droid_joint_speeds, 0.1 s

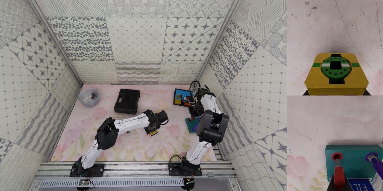R joints -19 106 86 -69 0 -24, 328 -420 92, 0 0 -100, 7 -100 0, 11. L joints -63 131 112 -62 -11 -88, 249 -105 53, 22 -5 -97, 43 -89 14, 52. Camera -106 -40 878, 63 -1 -78, -1 -100 1

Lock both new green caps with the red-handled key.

[0.00, 0.00, 0.00, 0.00, 0.00, 0.00, 1.00, 0.24, 0.36, 0.52, -0.50, 0.44, -0.23, 0.57]
